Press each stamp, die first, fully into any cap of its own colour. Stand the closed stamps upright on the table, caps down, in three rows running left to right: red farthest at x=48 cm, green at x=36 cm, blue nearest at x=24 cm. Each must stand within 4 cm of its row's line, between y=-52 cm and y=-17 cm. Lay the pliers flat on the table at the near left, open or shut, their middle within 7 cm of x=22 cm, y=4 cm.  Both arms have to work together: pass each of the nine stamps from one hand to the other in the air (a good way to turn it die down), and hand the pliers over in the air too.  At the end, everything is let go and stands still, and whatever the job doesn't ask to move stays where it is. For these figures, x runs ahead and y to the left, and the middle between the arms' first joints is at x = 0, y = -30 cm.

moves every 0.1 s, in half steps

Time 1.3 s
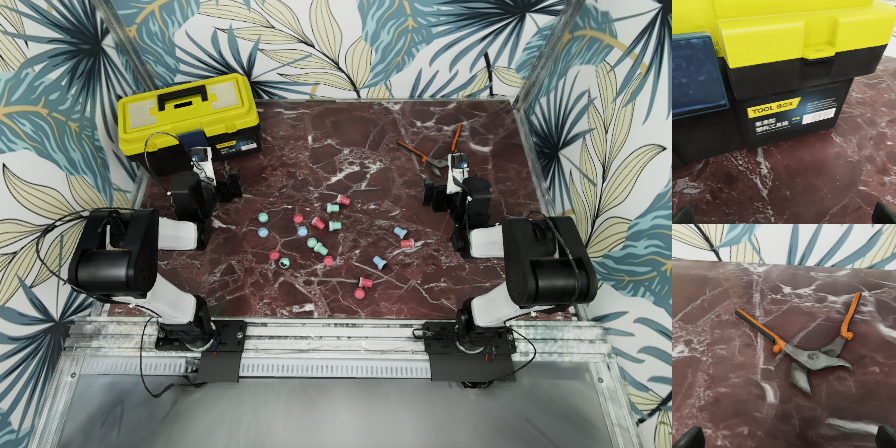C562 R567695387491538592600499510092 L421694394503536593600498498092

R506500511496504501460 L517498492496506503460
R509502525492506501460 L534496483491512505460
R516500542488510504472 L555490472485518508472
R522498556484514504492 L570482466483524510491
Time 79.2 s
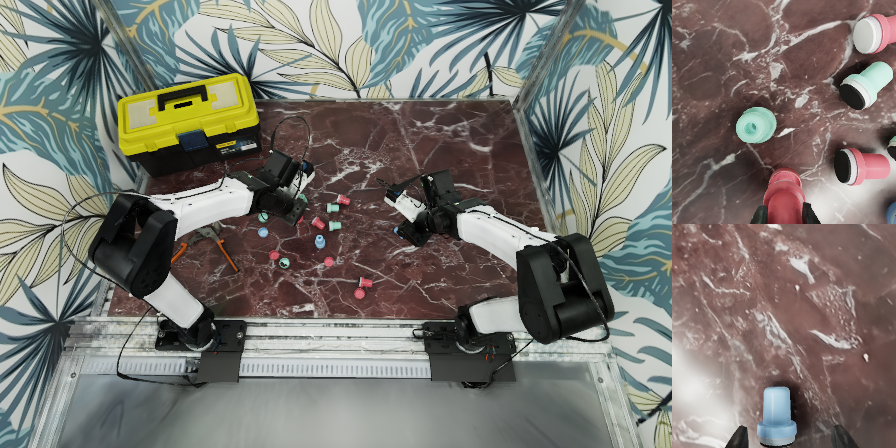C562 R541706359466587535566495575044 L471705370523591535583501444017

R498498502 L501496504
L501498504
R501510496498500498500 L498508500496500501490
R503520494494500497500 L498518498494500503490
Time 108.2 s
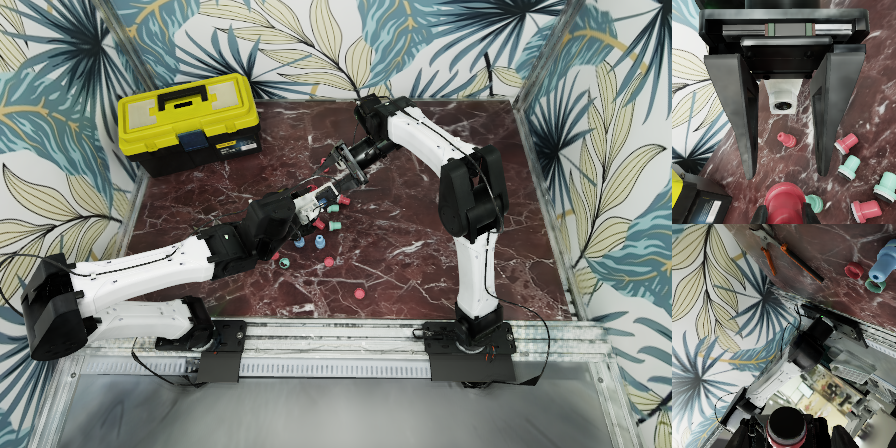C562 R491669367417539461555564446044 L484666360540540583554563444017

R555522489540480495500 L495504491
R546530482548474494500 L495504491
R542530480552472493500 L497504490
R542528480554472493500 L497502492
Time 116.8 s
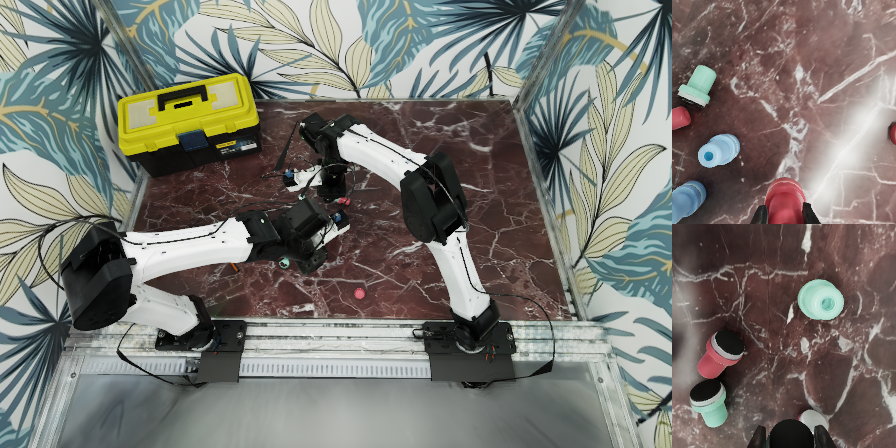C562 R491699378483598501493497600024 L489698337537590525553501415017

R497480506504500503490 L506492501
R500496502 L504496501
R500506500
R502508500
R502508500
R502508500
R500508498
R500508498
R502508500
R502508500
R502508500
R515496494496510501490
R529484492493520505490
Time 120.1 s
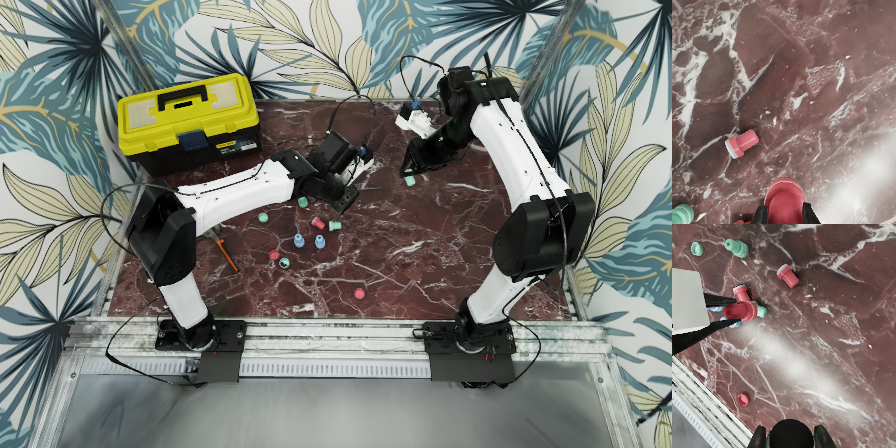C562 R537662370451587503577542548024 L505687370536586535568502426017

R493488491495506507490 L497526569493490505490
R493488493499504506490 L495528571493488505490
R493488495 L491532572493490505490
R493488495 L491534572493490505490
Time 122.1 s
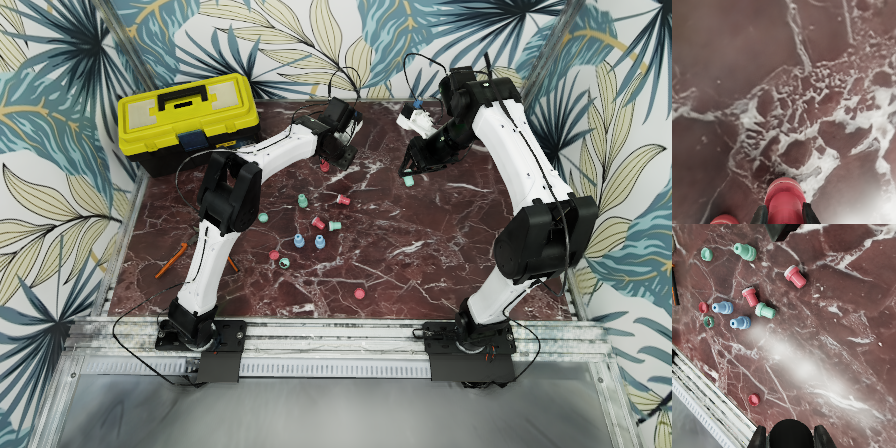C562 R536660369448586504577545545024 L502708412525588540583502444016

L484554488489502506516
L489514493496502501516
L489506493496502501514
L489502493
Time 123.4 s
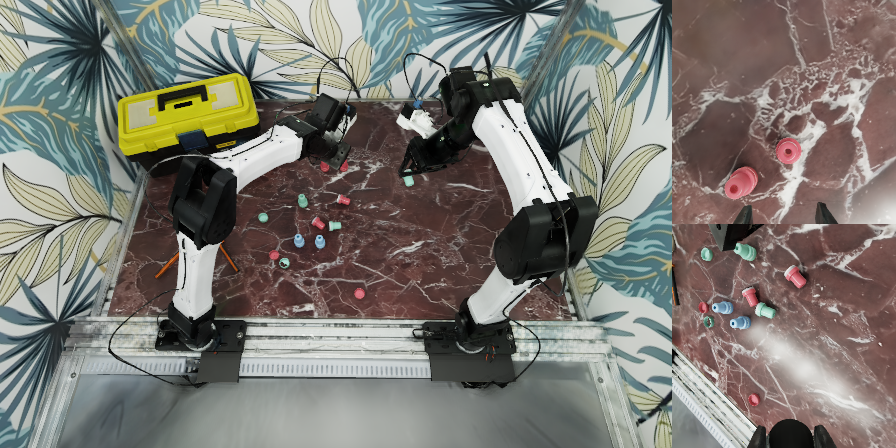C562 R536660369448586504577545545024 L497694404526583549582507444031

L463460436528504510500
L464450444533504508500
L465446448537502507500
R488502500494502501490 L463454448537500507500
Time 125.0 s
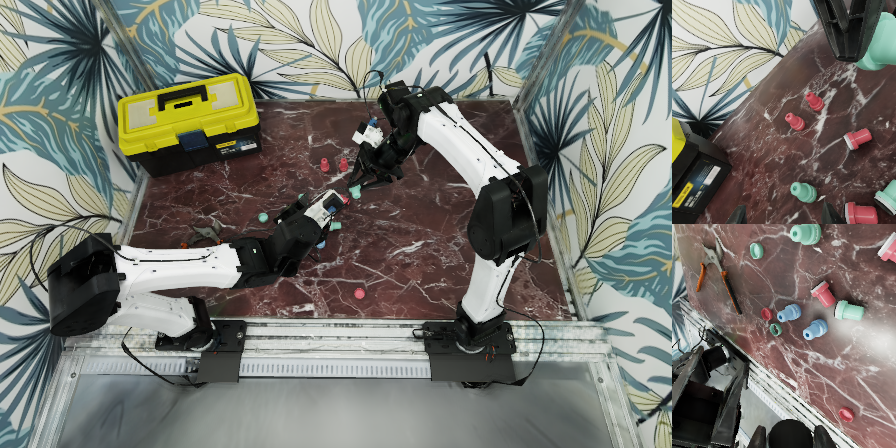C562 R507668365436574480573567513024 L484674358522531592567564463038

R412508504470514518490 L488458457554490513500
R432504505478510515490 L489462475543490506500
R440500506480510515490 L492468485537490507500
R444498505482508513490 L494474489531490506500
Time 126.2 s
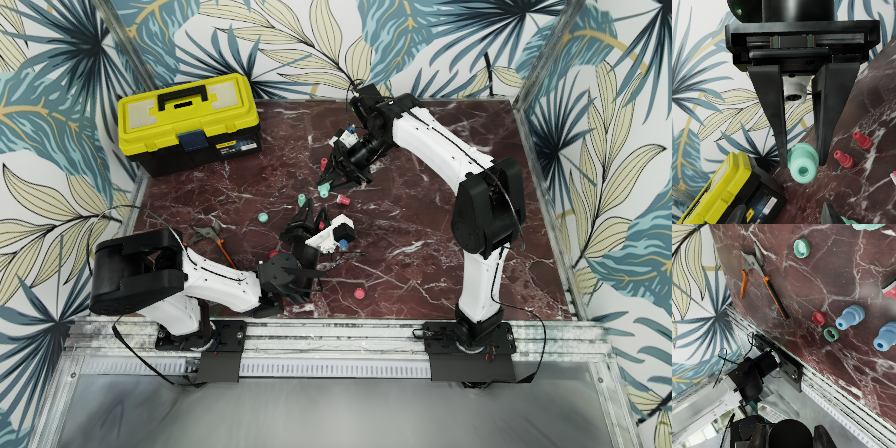C562 R492667365426563474566574492024 L487665352517497598564576491038

R480492501495498505490 L499508510503500508500
R482496500495498505490 L499508508503500506500
R484500500494496503490 L499506506
R486502500494496503490 L501506506
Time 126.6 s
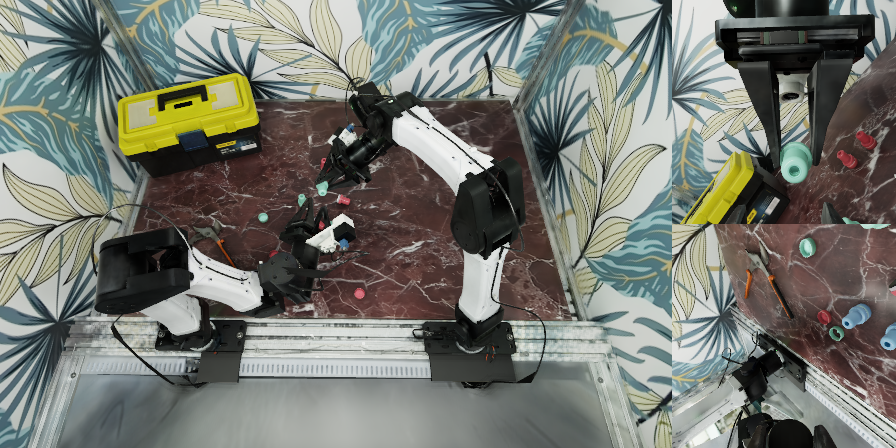C562 R491666365426562474566575491024 L487665352517496599563577492038

R486504500494496503490 L501506506
R486504498 L501506504
R490504497 L500504502
R494502497 L500504500
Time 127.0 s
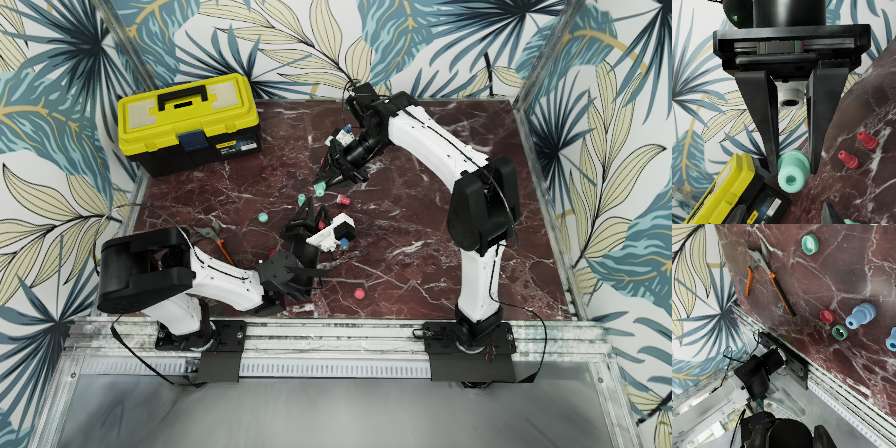C562 R490666365426561472565575490024 L487665353517496598562578493038

L500504500
L500506500
L498506500
L498506500
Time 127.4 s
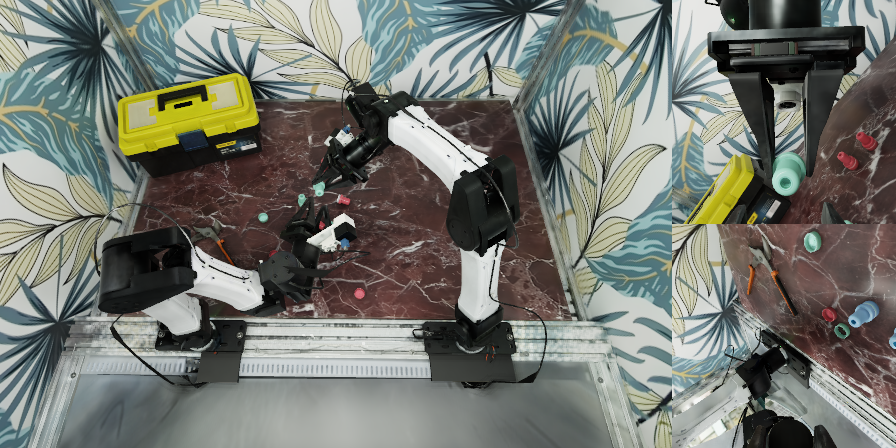C562 R489666365425560472565576490024 L487666353518496598562578492038

L498504498
L498502498
hold
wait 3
R500500500 L502498514492502499500
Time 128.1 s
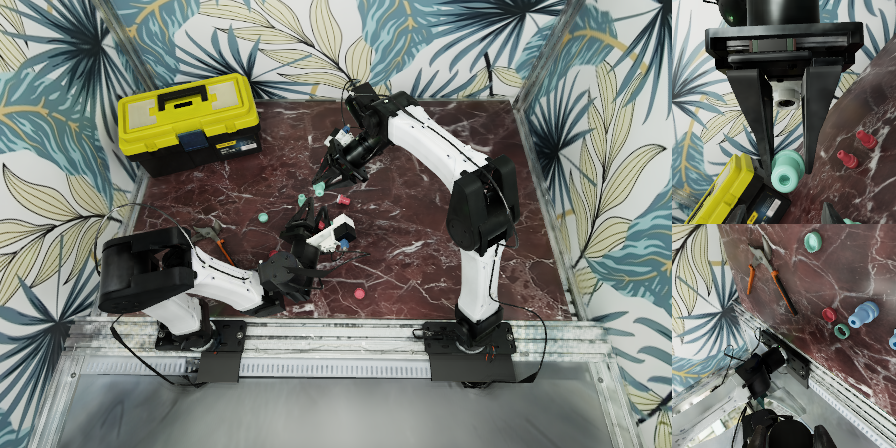C562 R489666365425560472565576490024 L487666353518496598561579492038

L503496526484502498500
L505492524486502498500
L510488513489504495500
L510502503494504499500
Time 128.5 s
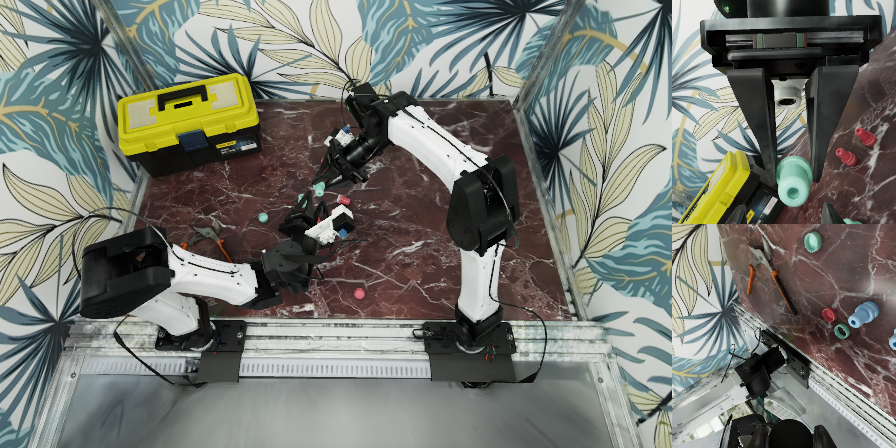C562 R489666365425560472565576490024 L487666356517502598561578488038

L508504501
L506494501
L506492501
L504490501
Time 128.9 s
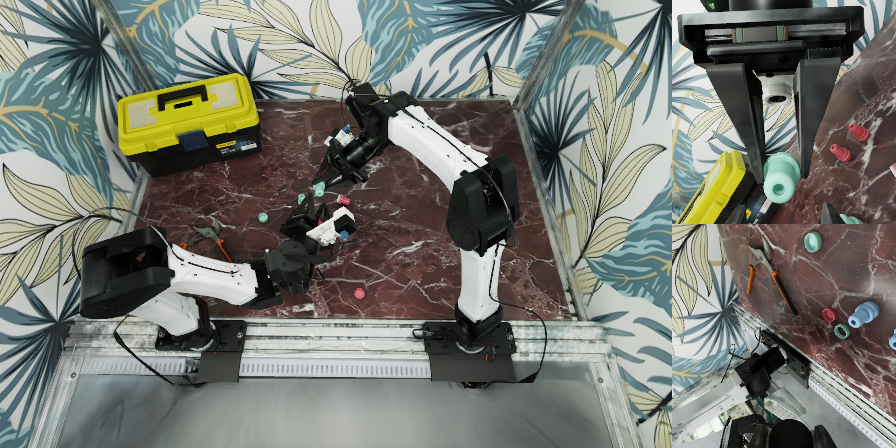C562 R489666365425560472565576490024 L487667356518503598560579486038

L504488501
L504490514
L506492527
L504496530
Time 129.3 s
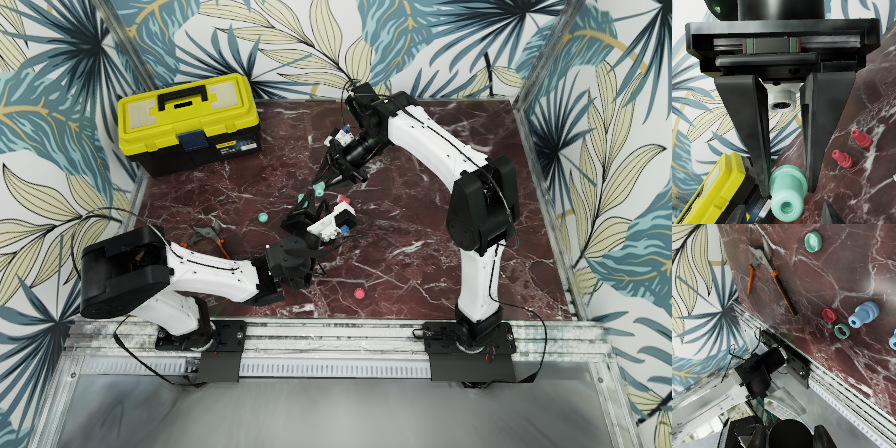C562 R489666365425560472565576490024 L488665358518503598563577487038

L505502526
L508510513
L507510507
L506510503
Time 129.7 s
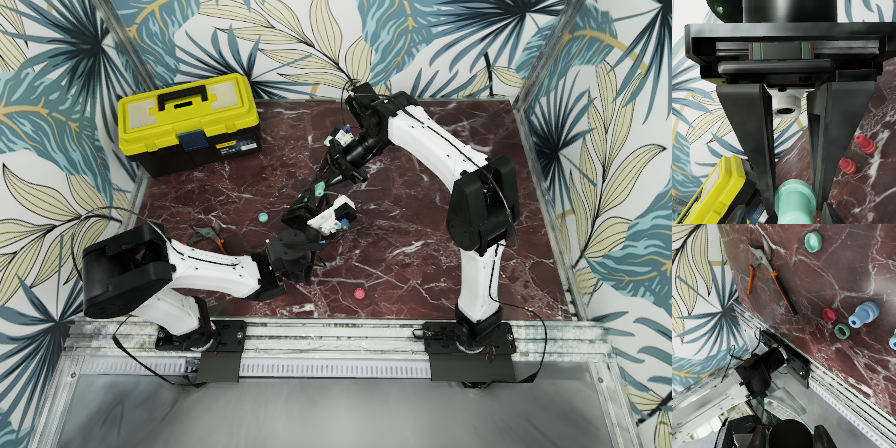C562 R489666365425560472565576490024 L488665361518502598563576487038

L504510501
L504510501
L504510501
L502508502
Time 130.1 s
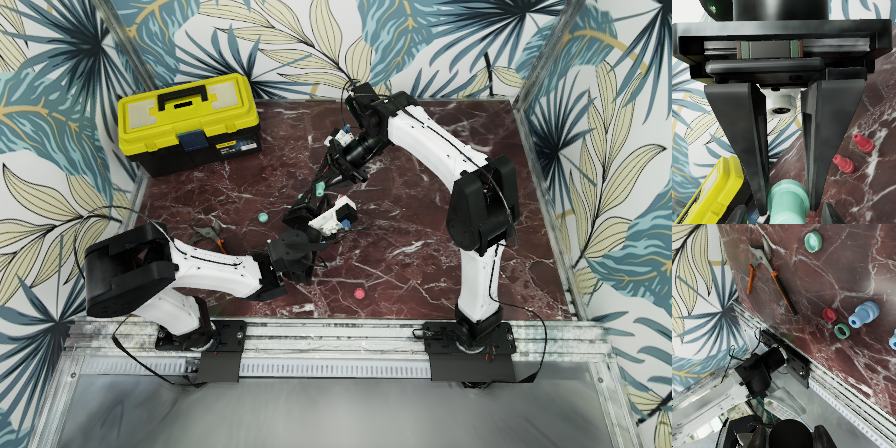C562 R489666365425560472565576490024 L488666361518503598562577486038

hold
L500498500500500500462
L500498500500500500462
L500498500500500500484
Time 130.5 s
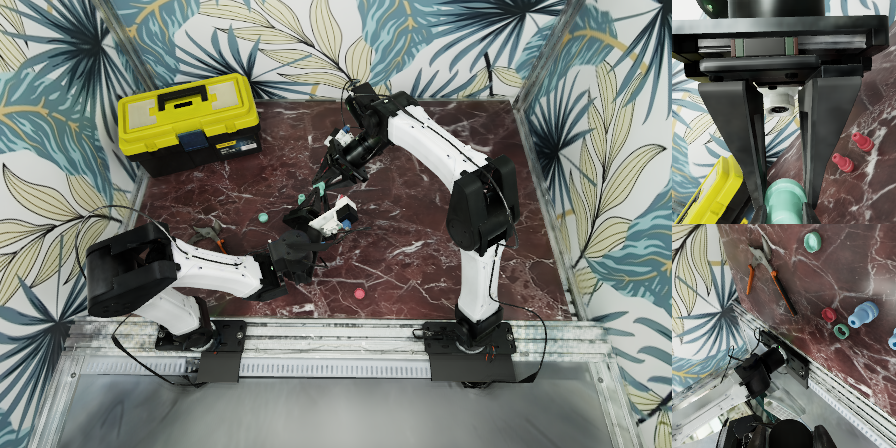C562 R489666365425560472565576490024 L488666361518503598562577486017

L500498500500500500484
L500498500500500500484
R500498500500500500520
R500498500500500500521
R500498500498500500518
hold
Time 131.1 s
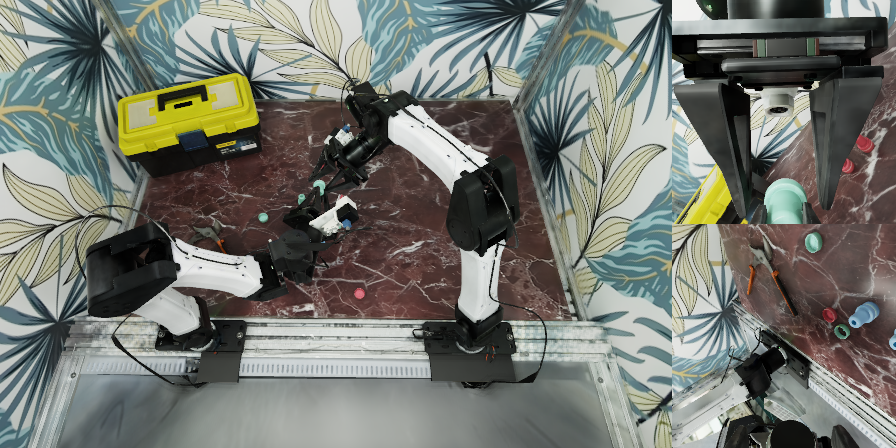C562 R489666365425560472565576491044 L489666361518503598562577486017

R511494509 L497500490
R523486519 L495500480
R538486527506494497500 L482506486492496497490
R550488530513486494500 L471514492481494492490
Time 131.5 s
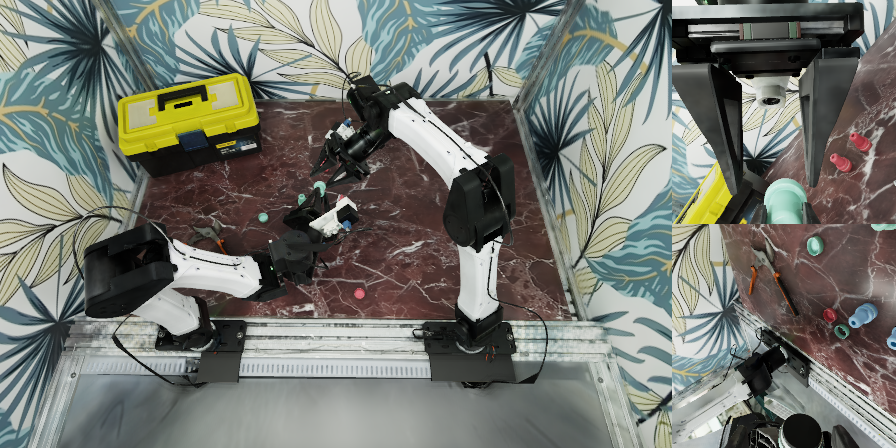C562 R491663368426561472565576492044 L488666360519505598562577484017

R546508524521476491500 L456526500470490490490
R537530517528470484500 L450536507462486489490
R530548512532464480500 L449546513456484490490
R526554513534462479500 L447556511454486490490
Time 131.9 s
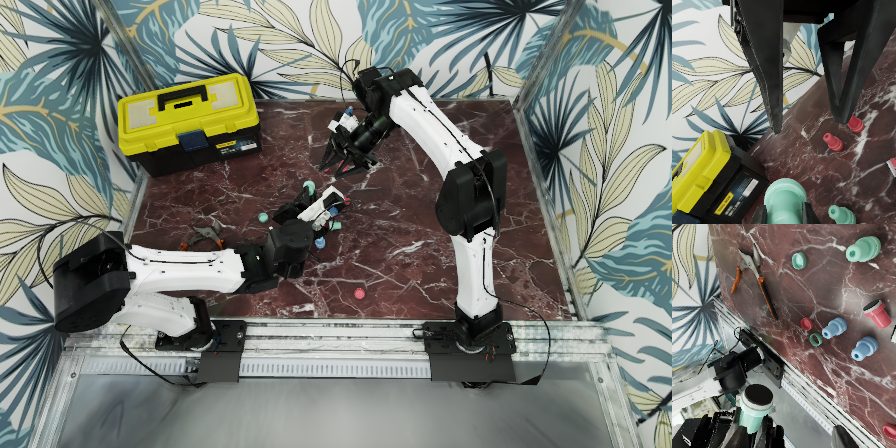C562 R495665373432568472568573510044 L482667362514519597570568477017

R522554515538460479500 L446562507453486492490
R520554513538460479500 L446564505450488491490
R516552514538460479500 L448558505450488491490
R516552516540460481500 L448552503452488488490
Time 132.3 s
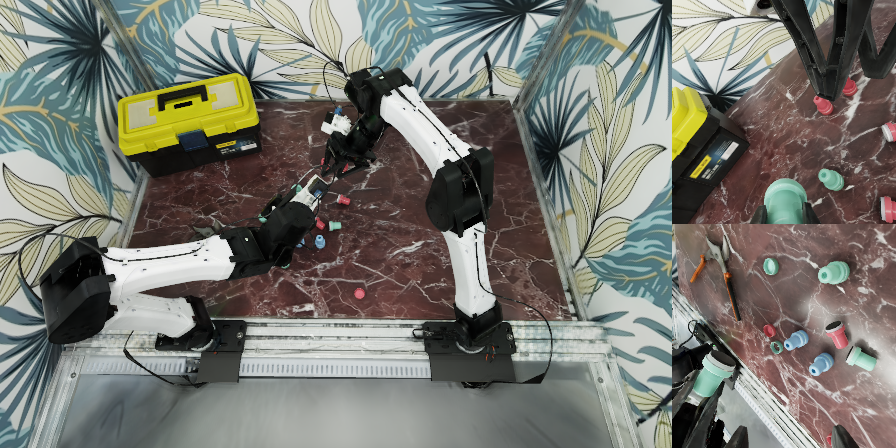C562 R496672375443578473570563534044 L474674364509540591575558468017

R515554520540460481500 L449550499452488486490
R515554522540460481500 L451548498452488486490
R513558524539460479500 L453546498454490486490
R512558529542460480500 L455544498454490486490
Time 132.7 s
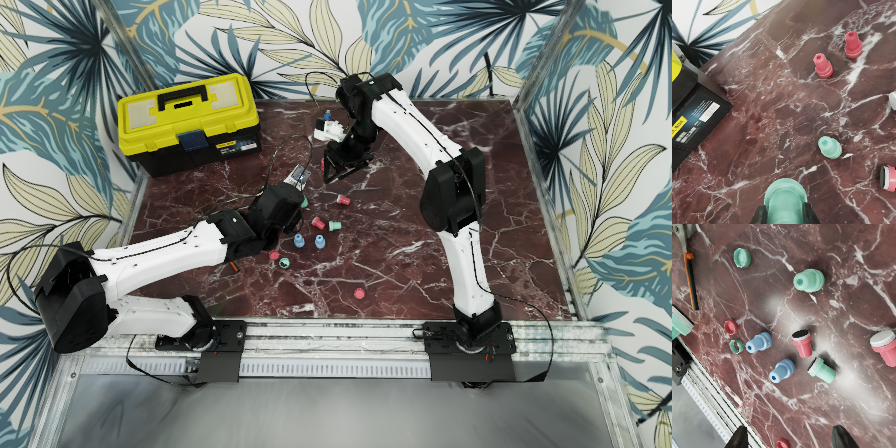C562 R496678377454586478566550557044 L466680367505559581582544463017

R512556531542460480500 L457542496454490486490
R512558531540460481500 L459540495453490484490
R514560530539460479500 L461540497453492484490
R514562530539460479500 L463548495452492486490
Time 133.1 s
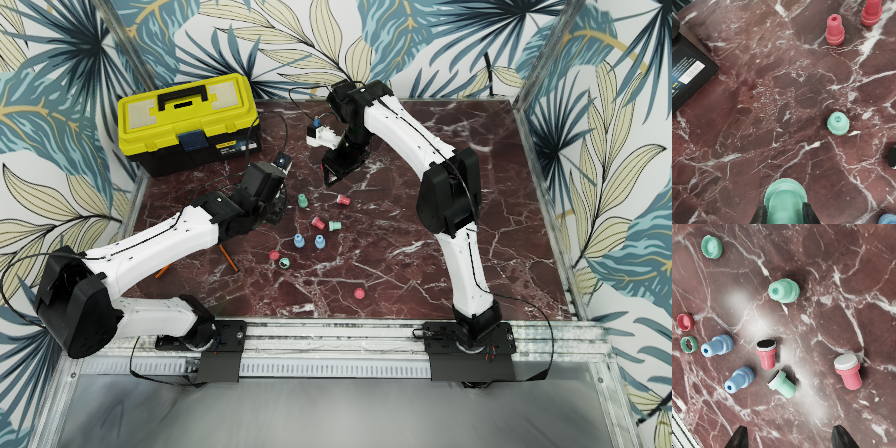C562 R496684380464592487557533576044 L458684369505574567588528462017

R514564530539460479500 L465550495452494486490
R512560533541460478500 L467550492452494486490
R510550533542462482500 L469546492454494488490
R508540533538466485500 L475540491458496489490
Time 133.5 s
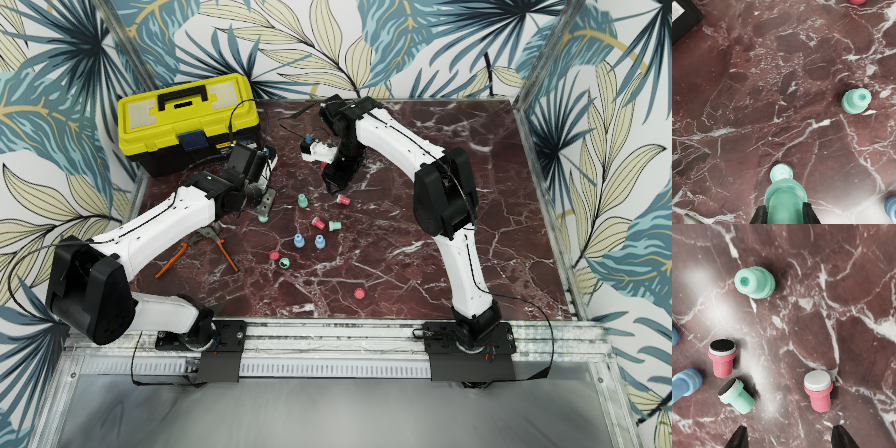C562 R497695382475597495543516589044 L452689370507586550592513464017

R508526531535472487500 L480536489464498491490
R506506527529480492500 L488528485475502493490
R507502523524484495500 L492526485481504496490
R506500517520488495500 L494524489486504498490
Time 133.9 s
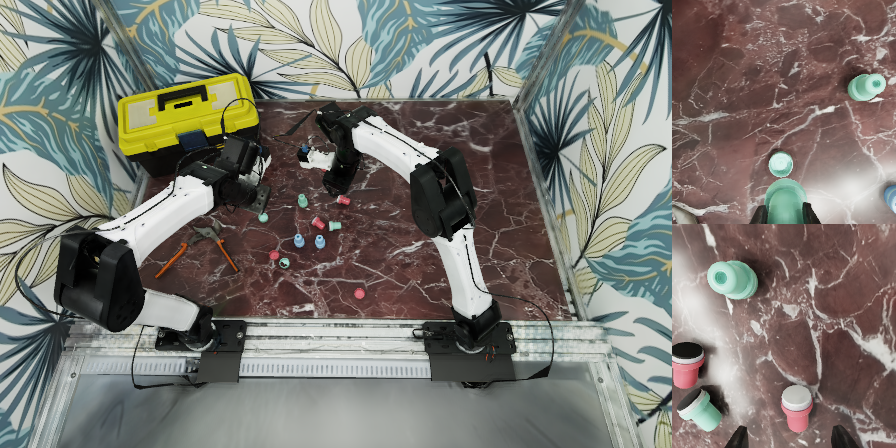C562 R497699384478598502535506594044 L449692370510591541594505466017

R508502515520488495500 L493526493486502500490
R508502511518490496500 L491526495486502502490
R508500511518490496500 L491524495488502502490
R506494513518490498500 L492524497490502501490
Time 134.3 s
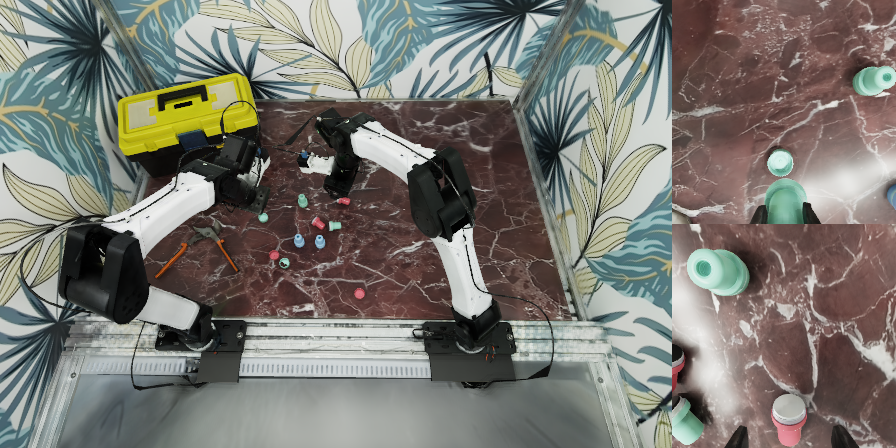C562 R498703385481598505531501595044 L448695370511593536594502467017

R504488512516492498500 L493518495492502501490
R505482509514494500500 L495514495492504501490
R505478507512496500500 L497510494494504503490
R507478505510496501500 L497510494496504503490
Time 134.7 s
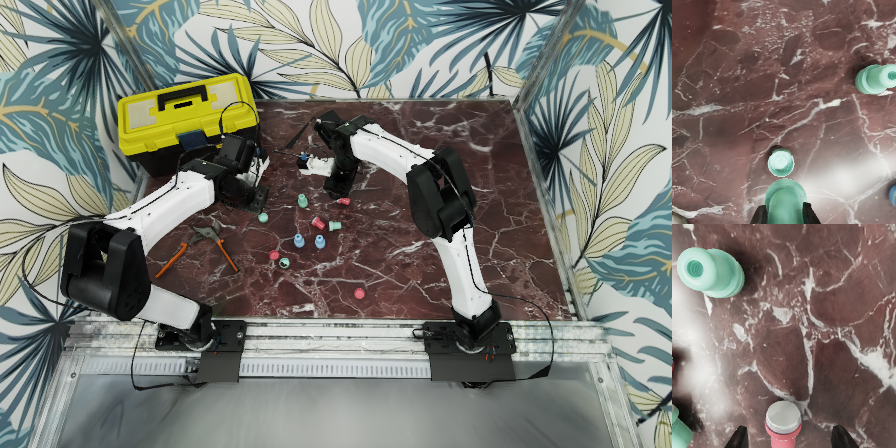C562 R497704385481598507529499596044 L448696370512593535594501467017

R507478505510498499500 L497510494496504503490
R507478505508498499500 L497510494496504503490
R504478503508498499500 L497510494
R504486503 L495508495
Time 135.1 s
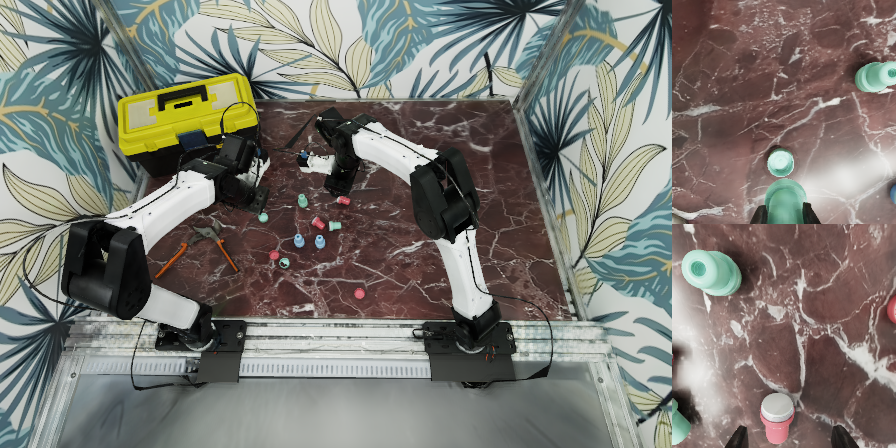C562 R498701386481598511528495596044 L448697370512593534594501465017

R502496500 L495506495
R502504500 L497504496
R500506498 L499504496
R500506498 L499504496
R500506498 L499504496
R500506500 L499504496
R500504500
R500504500
R500504500
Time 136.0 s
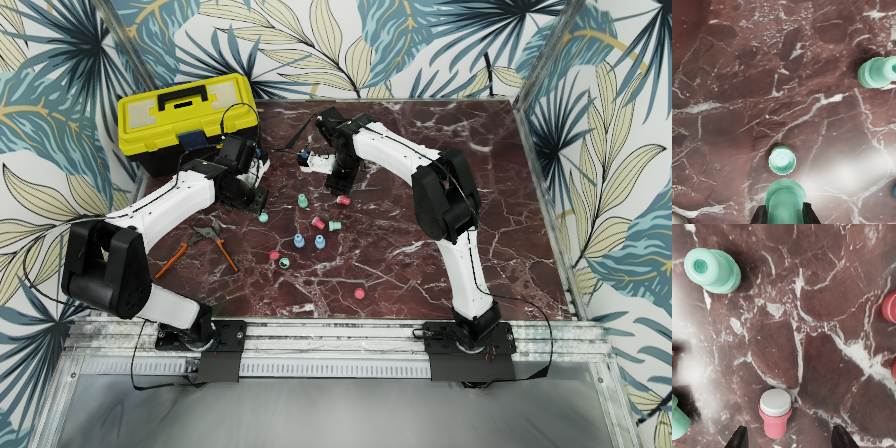C562 R498701386481598512527494596044 L448697369511594533594501465017

R500504500
R500504500
hold
R500504500
R503524496494504497500 L501516508506500499490
R505544491489506495500 L500532514510500497490
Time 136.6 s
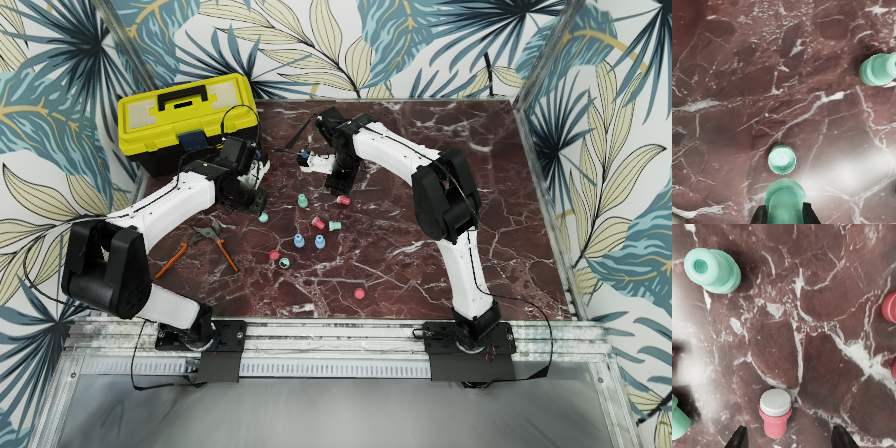C562 R498701386481598511528494596044 L447699369511594533594501465017

R507558489487506492500 L500540518514500496490
R508568487485506492500 L502532528518500496490
R508560487487506492500 L504512532518500496490
R507546489489504493500 L504498532516500496490
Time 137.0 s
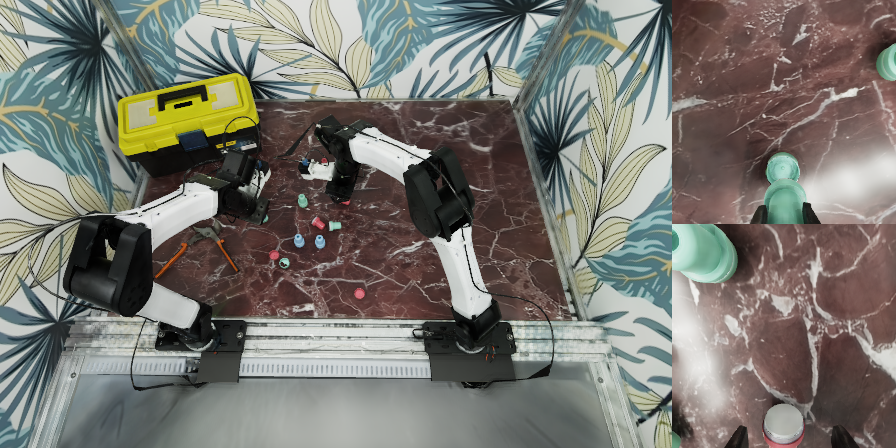C562 R499709385485599506528498596044 L447705369512593536594501465017

R505532493491504495500 L503490526512500496490
R503526496494504497500 L500492518508500499490
R503520496494504497500 L500496512
R504516497496504499500 L500496512
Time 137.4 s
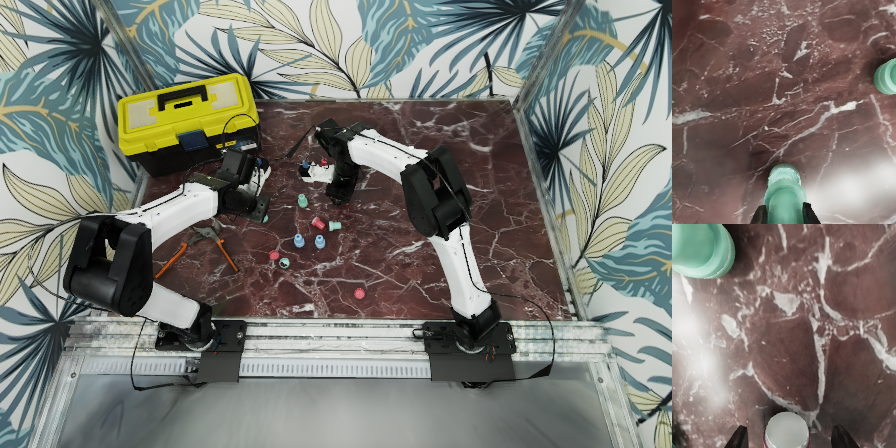C562 R499711384486599505528499596044 L448705370513591538594501465017

R504514497 L499496510
R502514498 L499498508
R503514496496504499500 L501498504
R503514496 L501498504
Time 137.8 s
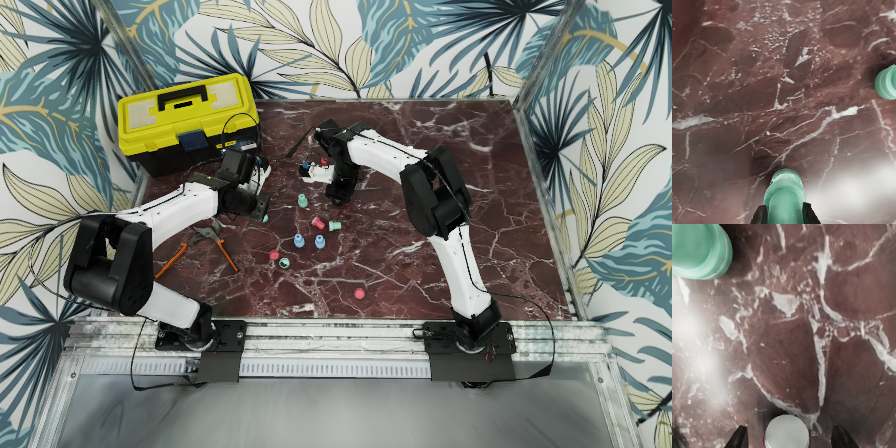C562 R499711384486599505529500596044 L447705371513591539594502465017

R504510497 L500508500498500500490
R502506498 L500518498494500501490
R502504498498500500460 L499528494490500503490
R502502498498500500460 L497534490488500504490
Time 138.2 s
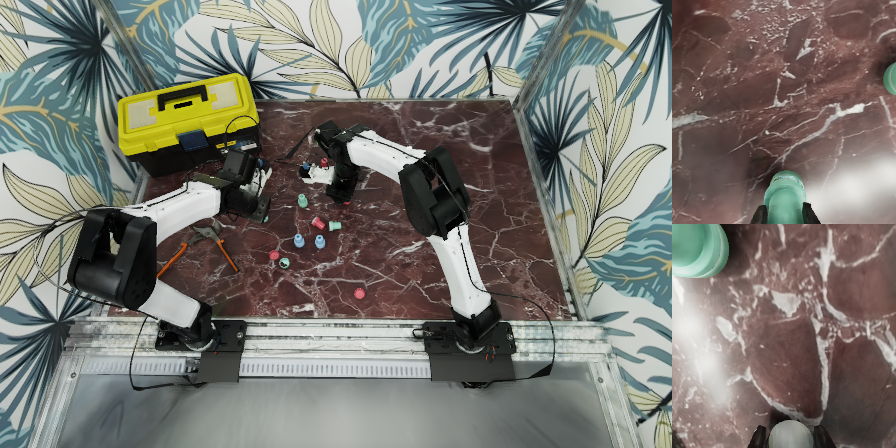C562 R499712384487599504530500595024 L447708371512592536594501465017

R502502498498500500477 L496534488486500504490
R502500500498500500477 L496534488486500504490
R497472504504500503477 L496532486486500504490
R493442509511500509490 L496534484486500504490
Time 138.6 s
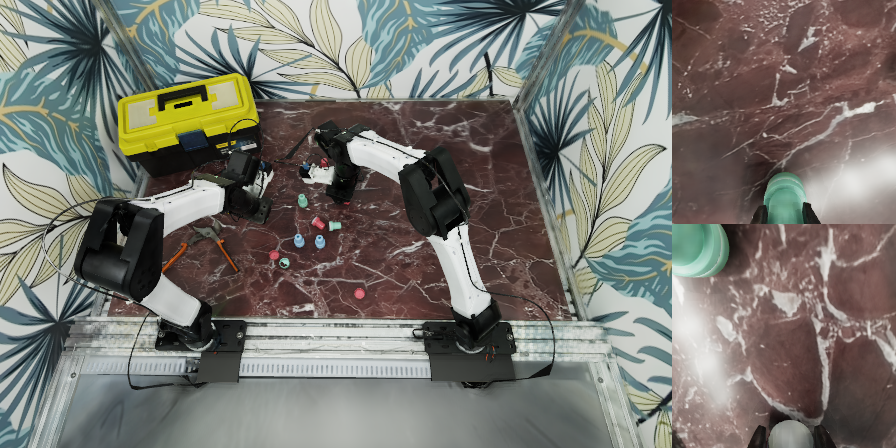C562 R499712384487599504530500595024 L447711371511593534594501465017

R493412509511500509490 L493532481486500504490
R493384509509500509490 L493532477486500504490
R493386511511500509490 L492532473485500506490
R505400495503506510490 L493504479494500503490
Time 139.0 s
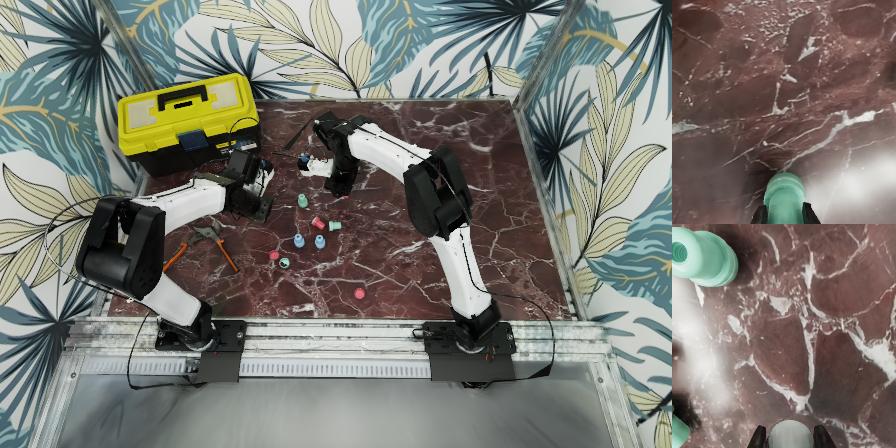C562 R499704385485599506530499595024 L448711372512593535594501465017

R523422475495512507490 L496474486504500497490
R533436463487516506490 L499450492511500494490
R537442459483520506490 L510424497512502496490
R541444456481522509490 L522410501508504497490
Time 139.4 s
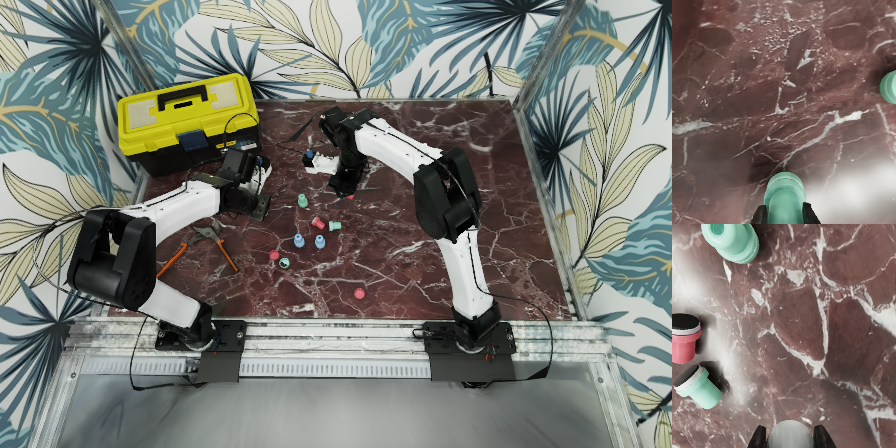C562 R502700381484599499537507593024 L448704373513591539594502465017

R539444456481522509490 L531406502502506500490
R539440448477526509490 L553416505498510500490
R539436442473530510490 L564432499496514501490
R528444454479524509490 L547460492494510501490
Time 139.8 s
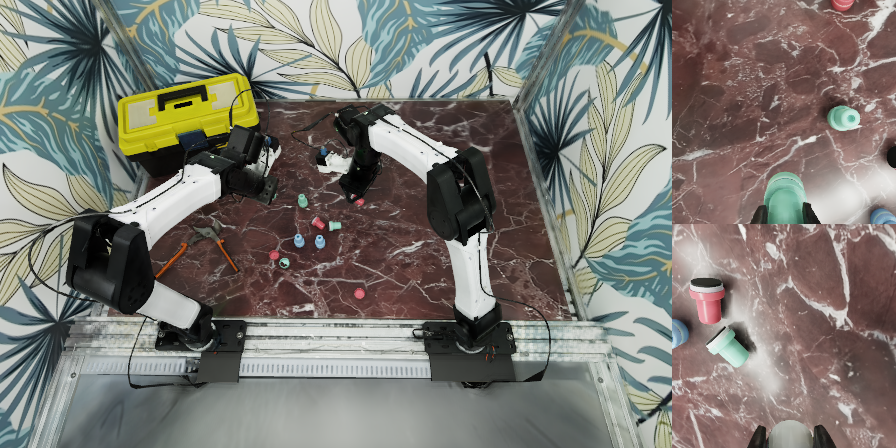C562 R509696374481598489548519585024 L456691377518589542591501458017

R528446452477526509490 L547486492490508503490
R529446448473528510490 L554496495491510505490
R530444439467532510490 L575496504492514503490
R530440439465536511490 L582494511496514503490
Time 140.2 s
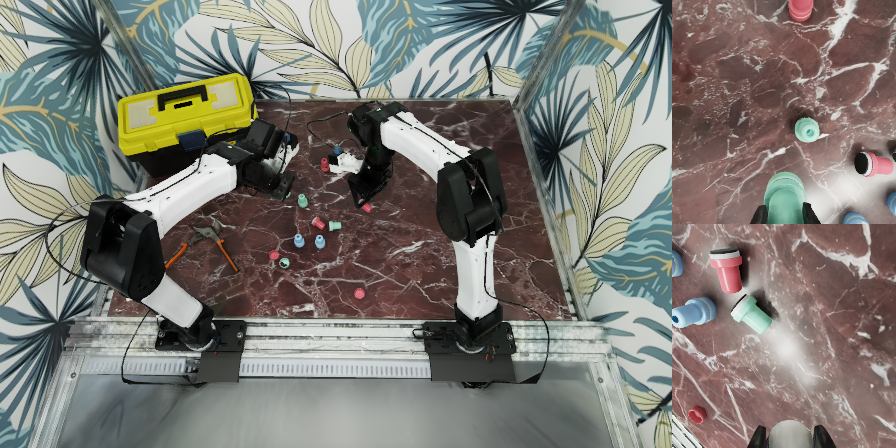C562 R514692368476595478560532573024 L466690377520591537587501451017

R524440440463536511490 L579504514496512503490
R518442441463536511490 L577512514496512503490
R513444444461536509490 L572526512498512502490
R507446447461536509490 L570532511498512502490
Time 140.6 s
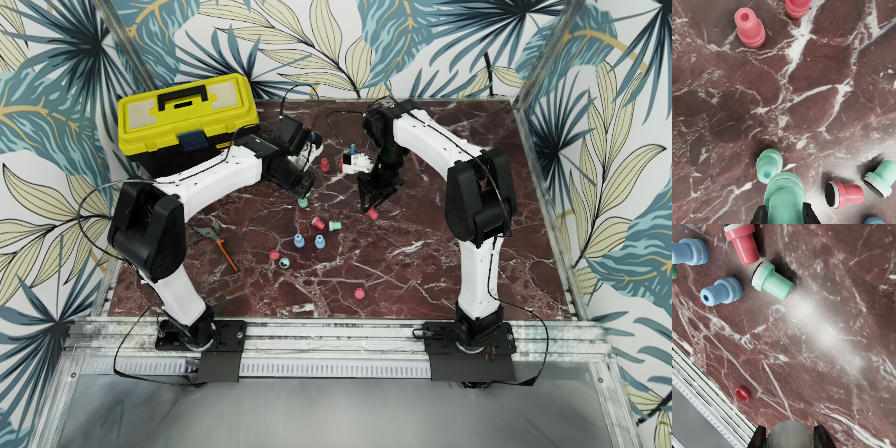C562 R517689362468588465570546554024 L478694380521592533583501444017

R502446451461538511490 L566540511500512500490
R498448452461538511490 L565544518504510499490
R492448457461538511490 L548540514504506497490
R487448461461538511490 L534532512506504497490
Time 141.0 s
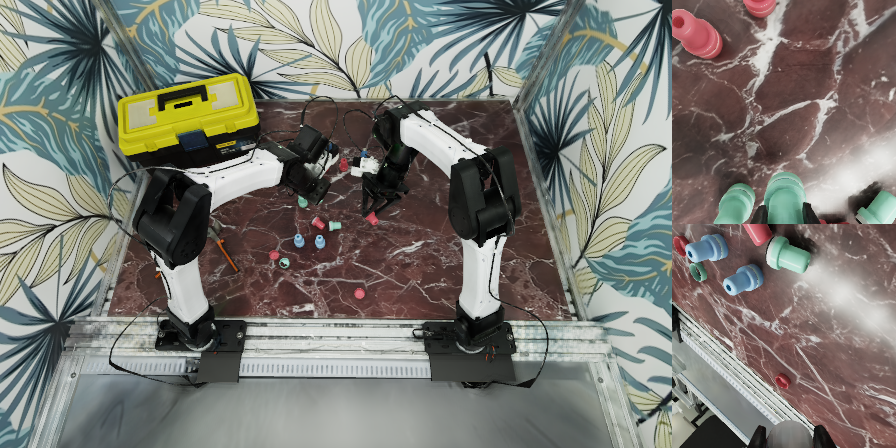C562 R517687358458579455577557529024 L485703381522593530580501440017

R479448466461538511490 L519528508502502500490
R476450469461538511490 L512534500498502502490
R470454474459538510490 L505546491493502505490
R467458476459538510490 L500550486491502507490
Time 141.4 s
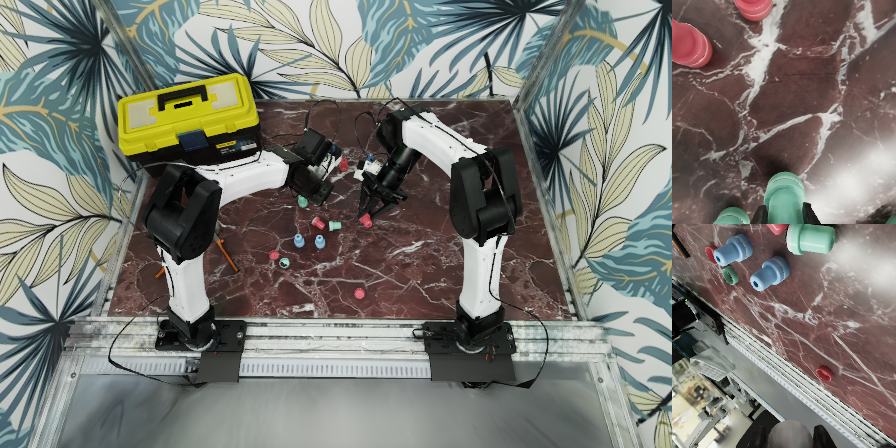C562 R514684355447569450578563504024 L486708382522593529580501440017

R459460483457538510490 L498550484491502509490
R456466488457540510490 L498550482489502510490
R465472493469528508490 L500522488495502505516
R477480497481518507490 L503500490498502502516
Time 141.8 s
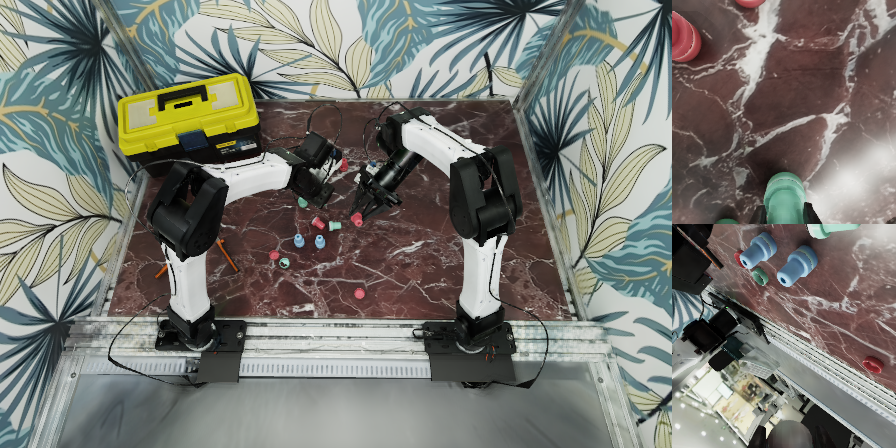C562 R510681354437558449575563480024 L486711382521594528580501440024

R488482498491510505490 L500496488498502502514
R491486495493504505490 L503492490
R495486495494502503490 L505462493506502497500
R495486495 L508434497513502492500
